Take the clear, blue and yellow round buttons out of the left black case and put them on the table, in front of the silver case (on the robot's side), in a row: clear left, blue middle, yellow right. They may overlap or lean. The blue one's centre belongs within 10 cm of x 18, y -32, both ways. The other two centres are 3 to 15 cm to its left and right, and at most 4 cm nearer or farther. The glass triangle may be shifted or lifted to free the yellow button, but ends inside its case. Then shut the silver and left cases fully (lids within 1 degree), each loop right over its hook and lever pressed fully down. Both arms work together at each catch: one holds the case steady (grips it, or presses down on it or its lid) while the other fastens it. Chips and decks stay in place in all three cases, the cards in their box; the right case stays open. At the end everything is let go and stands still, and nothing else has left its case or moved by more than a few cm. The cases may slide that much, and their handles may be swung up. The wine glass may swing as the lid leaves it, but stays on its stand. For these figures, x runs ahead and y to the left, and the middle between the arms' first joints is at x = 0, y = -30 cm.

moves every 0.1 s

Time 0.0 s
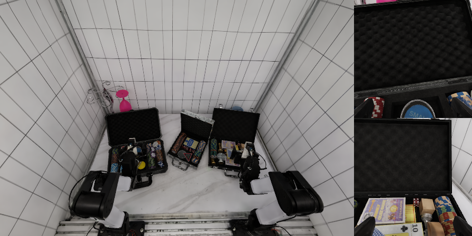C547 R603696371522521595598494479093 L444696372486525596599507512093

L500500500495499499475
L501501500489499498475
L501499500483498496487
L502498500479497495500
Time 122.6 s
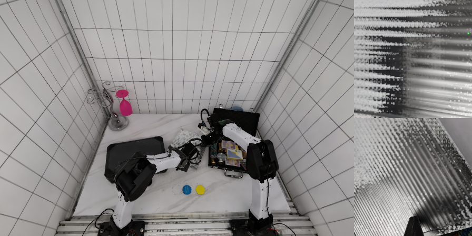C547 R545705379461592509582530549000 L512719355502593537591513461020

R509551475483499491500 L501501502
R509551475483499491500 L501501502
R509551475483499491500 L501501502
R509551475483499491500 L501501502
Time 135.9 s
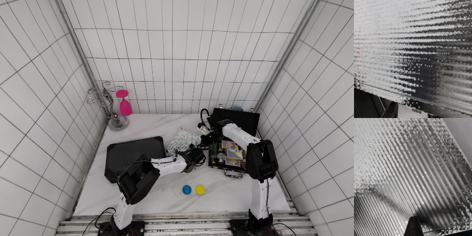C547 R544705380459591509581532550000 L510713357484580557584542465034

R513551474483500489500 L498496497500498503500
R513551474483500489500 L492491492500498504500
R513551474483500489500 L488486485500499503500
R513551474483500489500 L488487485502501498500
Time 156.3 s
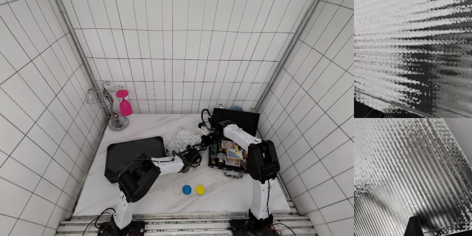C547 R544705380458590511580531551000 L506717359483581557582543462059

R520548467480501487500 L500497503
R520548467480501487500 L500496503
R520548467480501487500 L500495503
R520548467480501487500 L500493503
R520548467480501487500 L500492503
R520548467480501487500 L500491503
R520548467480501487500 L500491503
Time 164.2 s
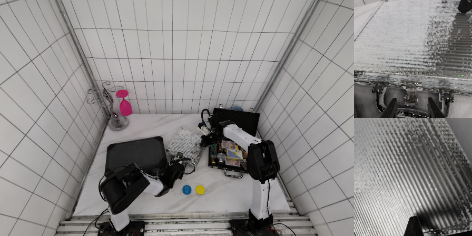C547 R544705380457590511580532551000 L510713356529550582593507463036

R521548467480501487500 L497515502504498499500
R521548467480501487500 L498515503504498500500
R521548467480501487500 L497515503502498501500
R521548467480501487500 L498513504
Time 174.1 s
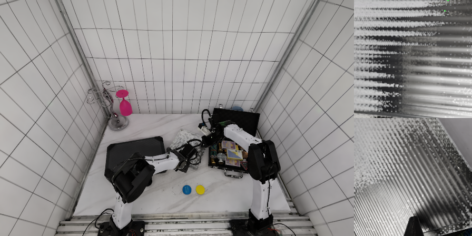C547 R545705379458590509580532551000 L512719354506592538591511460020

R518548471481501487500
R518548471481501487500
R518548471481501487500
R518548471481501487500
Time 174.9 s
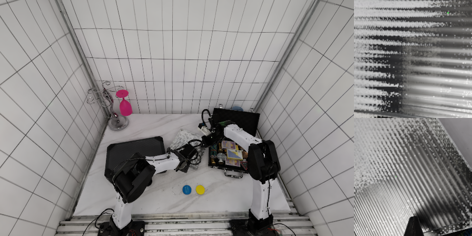C547 R545705379458590509580532551000 L512719354506592539591511461023

R518548471481501487500 L500501501500501500517
R518548471481501487500 L498500502501500501510
R518548471481501487500 L493498504
R518548471481501487500 L493498504
R518548471481501487500 L494499503
R518548471481501487500 L494499502
R518548471481501487500 L495499502
R518548471481501487500 L494496501502501496500
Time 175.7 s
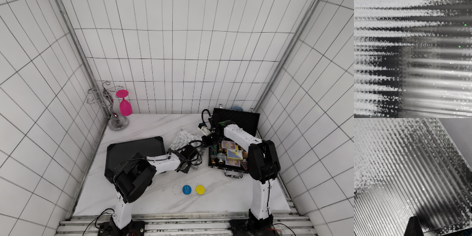C547 R545705379458590509580532551000 L514720353507592539591510459036

R518548471481501487500 L493493500504503491500
R518548471481501487500 L493491498510503487500
R518548471481501487500 L496486499516503485500
R518548471481501487500 L500487499520502485500
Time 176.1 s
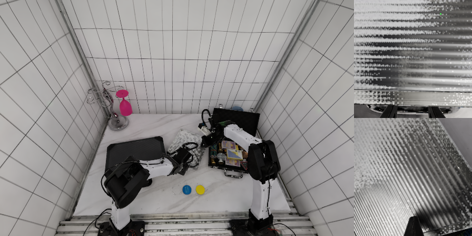C547 R545705379458590509580532551000 L511719352516588545591505458036

R518548471481501487500 L502490501522501486500
R518548471481501487500 L502491503517500491500
R518548471481501487500 L502492504511500495500
R518548471481501487500 L502492504506500498500
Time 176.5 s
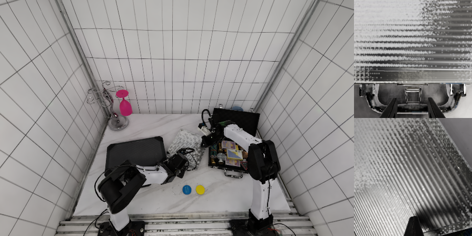C547 R545705379458590509580532551000 L511719352525578558590502457036

R518548471481501487500 L501492503505500498500
R518548471481501487500 L501493502504499498500
R518548471481501487500 L500494502503499499500
R518548471481501487500 L500494501503499499500
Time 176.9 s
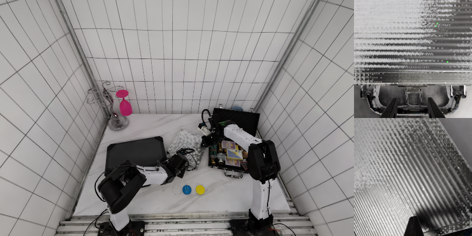C547 R545705379458590509580532551000 L511718353525576559591503458036

R518548471481501487500 L501493501
R518548471481501487500 L501495501
R518548471481501487500 L501497501
R518548471481501487500
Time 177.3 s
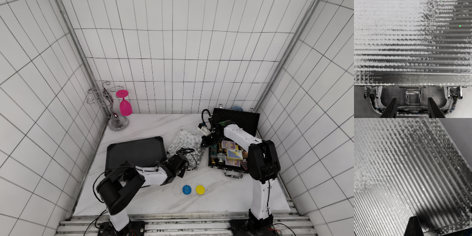C547 R545705379458590509580532551000 L511717353526575561591503458036

R518548471481501487500
R518548471481501487500
R518548471481501487500 L501503501
R518548471481501487500 L503505503
R518548471481501487500 L504507505
R518548471481501487500 L504509506
R518548471481501487500 L505512507
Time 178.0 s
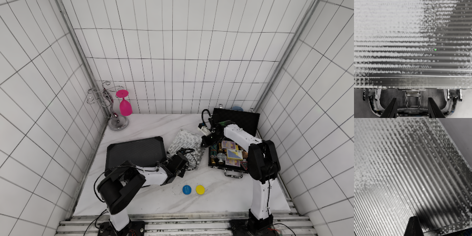C547 R545705379458590509580532551000 L512717353526574561591503458036

R518548471481501487500 L504511506
R518548471481501487500 L504507506
R518548471481501487500 L504504505
R518548471481501487500 L504504504
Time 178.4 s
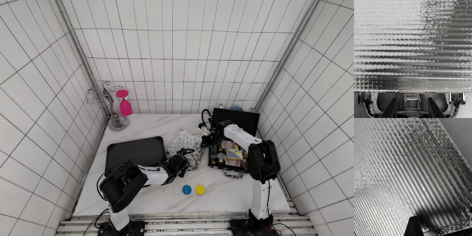C547 R545705379458590509580532551000 L512719354526575561591503458036

R518548471481501487500 L503504504
R518548471481501487500 L503504504
R518548471481501487500 L502504503
R518548471481501487500 L501503501
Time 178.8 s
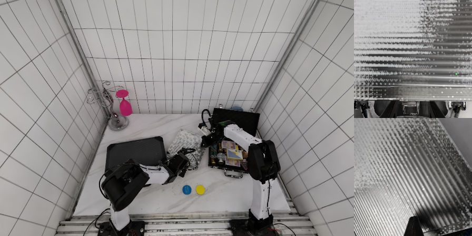C547 R545705379458590509580532551000 L513719355526575561591503458036

R518548471481501487500 L500502500
R518548471481501487500
R518548471481501487500
R518548471481501487500 L500501500499500500495
R518548471481501487500 L500501500499500500495
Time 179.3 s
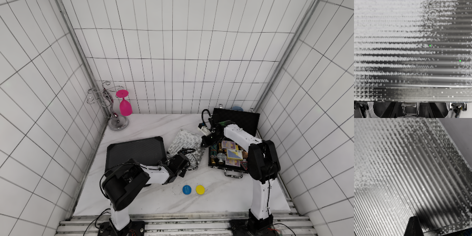C547 R545705379458590509580532551000 L513719355526575561591503458033

R518548471481501487500 L500500500499500500495
R518548471481501487500 L499501500499500500495
R518548471481501487500 L499501499499500500495
R518548471481501487500 L499501499499500500495
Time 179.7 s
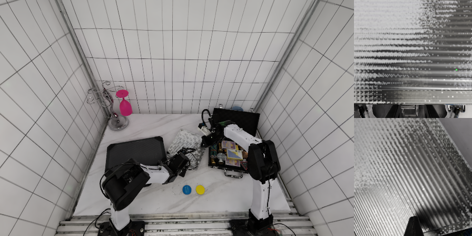C547 R545705379458590509580532551000 L513719355526575561591502458026

R518548471481501487500 L499501499500500500495
R518548471481501487500 L499501499500500500495
R518548471481501487500 L500501498500500500495
R518548471481501487500 L500501498500500500495
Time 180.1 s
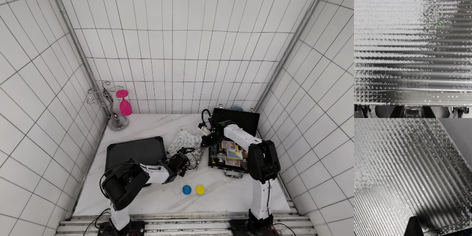C547 R545705379458590509580532551000 L513719355526575561591503459020

R518548471481501487500 L501501498499500500495
R518548471481501487500 L500501498499500500495
R518548471481501487500 L500501498499500500495
R518548471481501487500 L500501499500500500509
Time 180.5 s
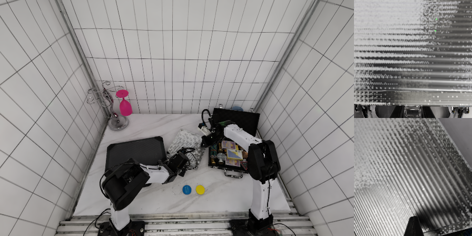C547 R545705379458590509580532551000 L512719355526575561591503459019

R518548471481501487500
R518548471481501487500
R518548471481501487500
R518548471481501487500
R518547471481501487500
R518548471481501487500
R518548471481501487500
R518548471481501487500
R518548471481501487500
R518548471481501487500
R518548471481501487500
R518548471481501487500
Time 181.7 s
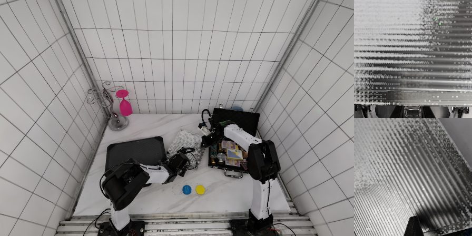C547 R545705379458590509580532551000 L513719355526575561591503459020

R518548471481501487500
R518548471481501487500
R518548471481501487500
R518548471481501487500
R518548471481501487500
R518547471481501487500 L499501499495500503500
R518547471481501487500 L499501499491500505500
R518548471481501487500 L499500499484500508500
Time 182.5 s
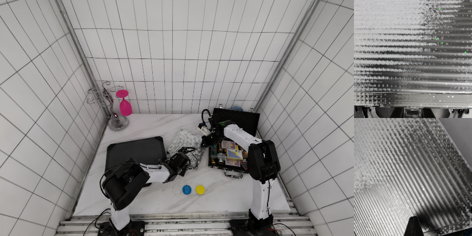C547 R545705379458590509580532551000 L513719356524577559591504459020

R518548471481501487500 L498500499480500510500
R518547471481501487500 L498500497479501510500
R518548471481501487500 L499500496479501508500
R518548471481501487500 L499500497483501506500
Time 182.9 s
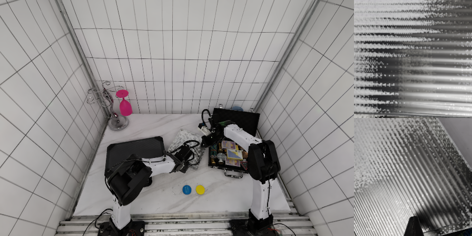C547 R545705379458590509580532551000 L513719355515589544591506458020

R518548471481501487500 L499499497486501504500
R518548471481501487500 L499498497491501502500
R518548471481501487500 L500497498494501500500
R518548471481501487500 L500495498496501500500
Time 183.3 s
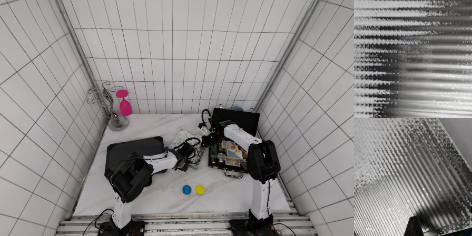C547 R545705379458590509580532551000 L512719355512592538591506458020

R518548471481501487500 L500494499496500499500
R518548471481501487500 L501493500497500499500
R518548471481501487500 L501492501497500499500
R518548471481501487500 L502490502
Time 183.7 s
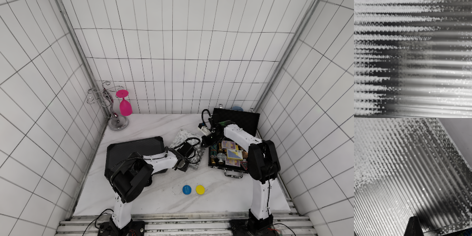C547 R545705379458590509580532551000 L512719354511593536590506458020

R518548471481501487500 L502489503
R518548471481501487500 L502490504
R518548471481501487500 L503491504
R518548471481501487500 L503491505
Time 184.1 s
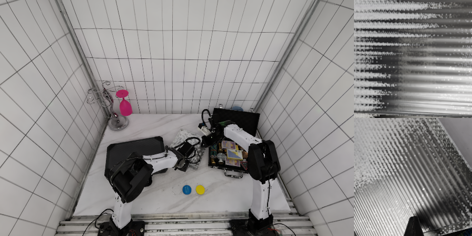C547 R545705379458590509580532551000 L512718354510593535590506458020

R518548471481501487500 L503491505
R518548471481501487500 L503491505
R518548471481501487500 L503492505
R518548471481501487500 L504493506501500497500
